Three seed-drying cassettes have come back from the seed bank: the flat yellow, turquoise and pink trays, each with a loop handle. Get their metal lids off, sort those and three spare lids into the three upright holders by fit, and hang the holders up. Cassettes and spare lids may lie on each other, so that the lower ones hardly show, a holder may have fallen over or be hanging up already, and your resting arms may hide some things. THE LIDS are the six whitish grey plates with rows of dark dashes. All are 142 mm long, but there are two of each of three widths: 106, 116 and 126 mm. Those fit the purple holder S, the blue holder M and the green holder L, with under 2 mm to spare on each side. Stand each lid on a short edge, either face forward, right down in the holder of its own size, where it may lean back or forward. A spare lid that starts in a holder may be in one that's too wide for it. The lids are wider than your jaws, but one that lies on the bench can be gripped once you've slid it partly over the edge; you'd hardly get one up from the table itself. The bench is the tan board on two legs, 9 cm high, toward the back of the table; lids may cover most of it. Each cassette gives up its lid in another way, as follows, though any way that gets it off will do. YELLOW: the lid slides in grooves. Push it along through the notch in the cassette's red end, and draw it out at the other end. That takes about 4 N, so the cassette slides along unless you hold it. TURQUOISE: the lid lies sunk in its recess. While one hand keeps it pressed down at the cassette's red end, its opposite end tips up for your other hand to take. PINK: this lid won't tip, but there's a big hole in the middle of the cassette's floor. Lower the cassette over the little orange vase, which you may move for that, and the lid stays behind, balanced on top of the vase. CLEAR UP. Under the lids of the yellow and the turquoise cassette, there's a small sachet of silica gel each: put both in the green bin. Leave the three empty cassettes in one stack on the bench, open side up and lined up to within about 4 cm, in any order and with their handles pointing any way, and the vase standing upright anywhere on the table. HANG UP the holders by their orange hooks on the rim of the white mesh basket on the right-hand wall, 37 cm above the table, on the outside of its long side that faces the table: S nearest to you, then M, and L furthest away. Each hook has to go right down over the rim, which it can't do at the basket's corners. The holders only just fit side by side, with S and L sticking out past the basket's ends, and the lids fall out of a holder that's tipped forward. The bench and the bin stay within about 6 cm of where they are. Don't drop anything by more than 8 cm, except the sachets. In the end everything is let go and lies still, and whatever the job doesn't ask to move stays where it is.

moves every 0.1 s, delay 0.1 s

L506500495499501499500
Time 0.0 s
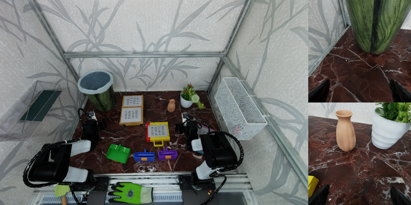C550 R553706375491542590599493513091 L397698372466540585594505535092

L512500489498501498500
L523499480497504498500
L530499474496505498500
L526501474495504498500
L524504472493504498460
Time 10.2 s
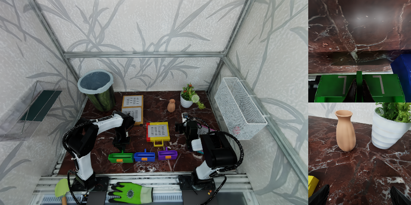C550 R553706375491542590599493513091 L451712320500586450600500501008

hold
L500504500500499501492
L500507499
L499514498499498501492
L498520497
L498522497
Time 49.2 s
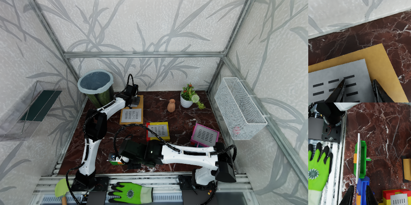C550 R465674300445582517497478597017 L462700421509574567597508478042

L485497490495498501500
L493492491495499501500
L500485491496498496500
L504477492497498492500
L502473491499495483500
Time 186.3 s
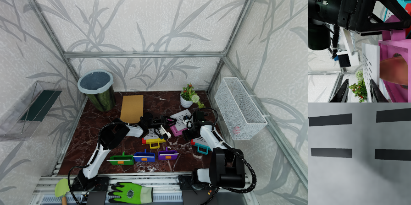C550 R558707347485595527594505534064 L537688363599496509504600502032

L506519503497499503468
L506518503497499503468
L506518503497499503488
L506517503497499502500
L504515502498499502500
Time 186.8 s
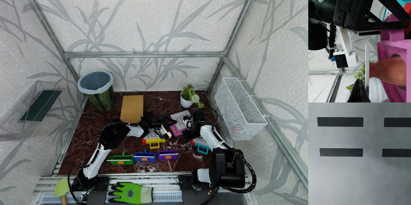C550 R558707347485595527594505534064 L538690364599497510503600500000

L502510501
L500502500
L498496499
L491493498
L483490496501501500500
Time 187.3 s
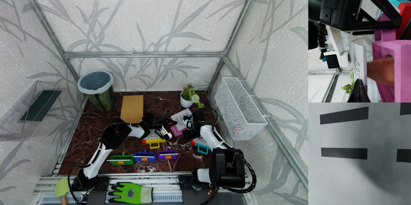C550 R558707347485595527594505534064 L539693364599499510501600499000

L469490491
L459485486502502499500
L465479491503502497500
L464475492505502496500
L462474489505502496500
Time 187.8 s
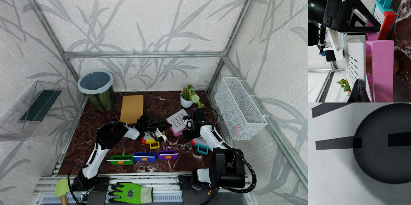C550 R558707347485595527594505534064 L529696361599504511497600494000

L464475487505502497500
L462470489503499499500
L460467490501496501500
L464470489500495502500
L464473489495493505500
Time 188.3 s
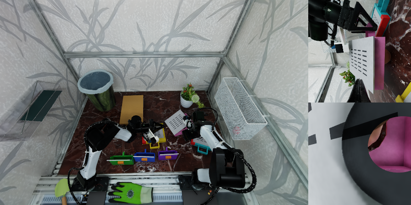C550 R558707347485595527594505534064 L515692357599507514495599490000

L463480488490490509500
L460485485485488513500
L461485485483487515500
L462490482481487516500
L462499478478487517500
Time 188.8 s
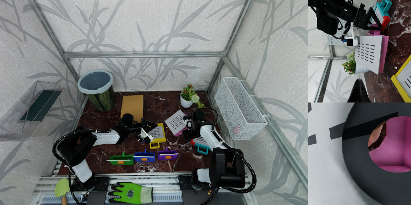C550 R558707347485595527594505534064 L504680352595518525487597479000

L460506473477486518500
L459508470476486518500
L457508467476486518500
L456508466476487518500
L456506467477487518500
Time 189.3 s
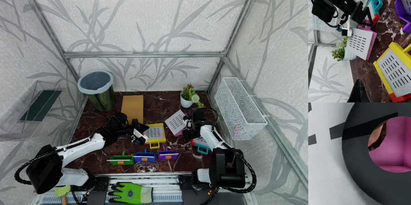C550 R558707347485595527594505534064 L490674344585541534476586454000

L456500468479487517500
L468499476485490512500
L467498476486490512500
L464499475485490513500
L470496479489492510500
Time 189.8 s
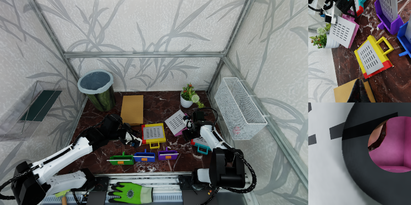C550 R558707347485595527594505534064 L477674335570563534471569434000

L467491477489491510500
L463493475487490511500
L469494479489492509500
L466494476489490510500
L462496473487489512500
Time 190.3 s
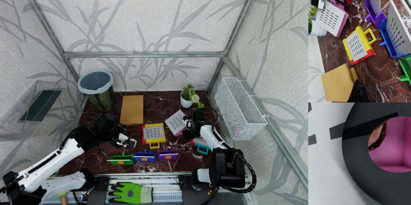C550 R558707347485595527594505534064 L467670328557575532471555422000

L468496478489491509500
L469496475489490509500
L469499474488490510500
L472499476489491509500
L477500476489493508500
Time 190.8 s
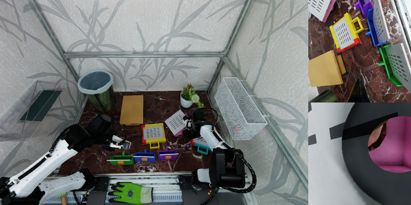C550 R558707347485595527594505534064 L456669321543586528476541412000

L481503476489494507500
L485504477489495507500
L487504480490496505500
L490503485492497504500
L492504487493498503500
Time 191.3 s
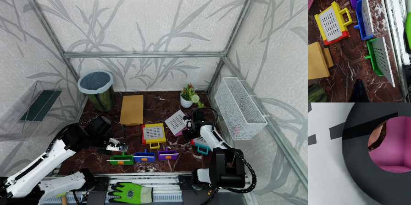C550 R558707347485595527594505534064 L451669315534592520479528406000

L495504488494499503500
L497505488494500503500
L498506488494500503500
L497504490495500502500
L497502492496500501500
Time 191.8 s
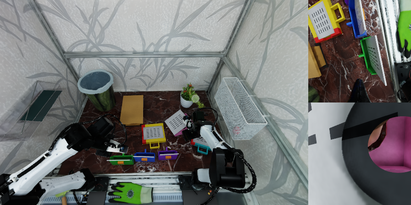C550 R558707347485595527594505534064 L451672312529595515480521404000

L497501493
L497500494
L498500494
L498500494
L498500495
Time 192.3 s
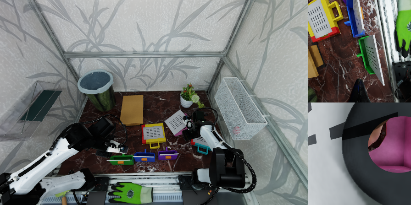C550 R558707347485595527594505534064 L450672311528595513481519404000

L499499496
L500499496
L500499497
hold
hold
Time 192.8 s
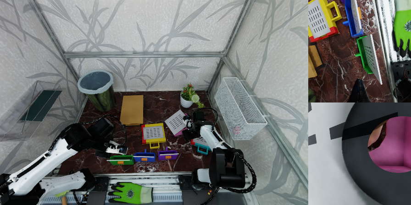C550 R558707347485595527594505534064 L450672310528595512480518404000

hold
R500497499
R499495499502500500490
R499487498505500500490
R499480498507500500490
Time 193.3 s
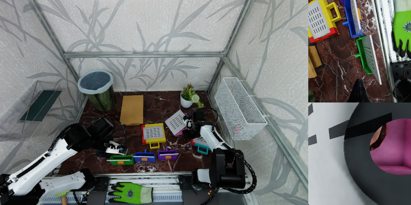C550 R558706347485595528594505534064 L450672310529595512480518404000

R499474497510500500490
R499472496510499500490
R498467496512500500490
R497464497514500499490
R485463505511498499490
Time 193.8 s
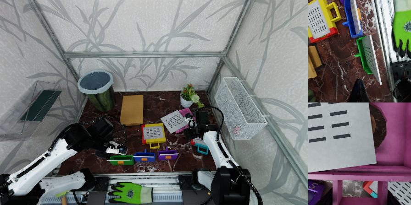C550 R558695347486590541594499534064 L450672310529595512480518404000

R472463512508495499490
R462471519503493500490
R461476524502493501490
R461483524500494501490
R471488519500496501490
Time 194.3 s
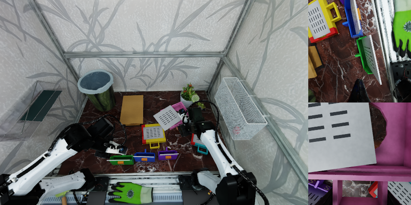C550 R546684350483587547590495543064 L450672310529595512480518404000

R469490518500496501490
R466491520501495501490
R457492522500493501490
R465492520501495502490
R465492520502495502490
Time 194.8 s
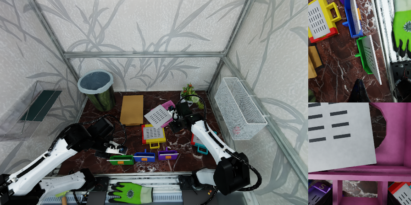C550 R532685355479589540586497551064 L450672310529595512480518404000

R463493520502495502490
R454494523501493502490
R463494520502495502490
R464494519502495502490
R462494519502495502490
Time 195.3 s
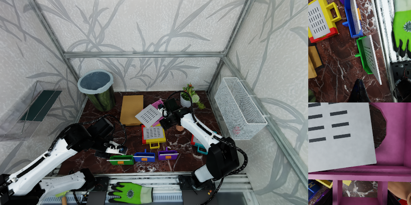C550 R519686359476591535581498558064 L450672310529595512480518404000

R453495522502493502490
R461496517501495502490
R463498515501495502490
R461498516501494502490
R454499518501493502490
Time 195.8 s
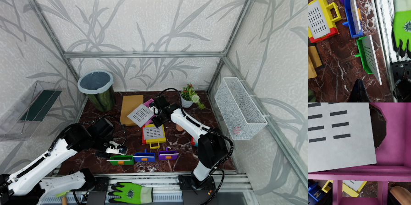C550 R506687364474591532577499564064 L450672310529595512480518404000

R461499514501494502490
R462501512500493502490
R463502512500493502490
R460502513500492502490
R462503510500492502490
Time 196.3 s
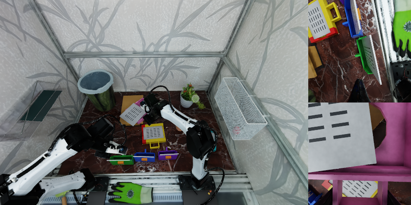C550 R492689369472591529572499570064 L450672310529595512480518404000

R472501505500493502490
R477500505500494502490
R479500505500495502490
R478500506500495502490
R478501504500495502490
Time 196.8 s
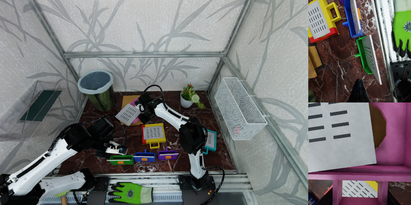C550 R485691372471592527569500573064 L450672310529595512480518404000

R480501502500495502490
R481500502500495502490
R482500503500495502490
R481500504500495502490
R484500503500495502490
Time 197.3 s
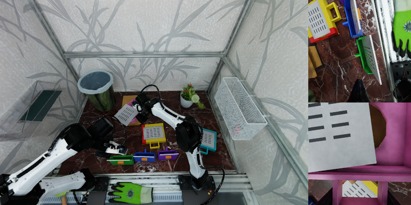C550 R481693373471592526567500574064 L450672310529595512480518404000

R486499501500496502490
R489498500500496502490
R489497500500496503490
R488497500501496503490
R488497501501497503490
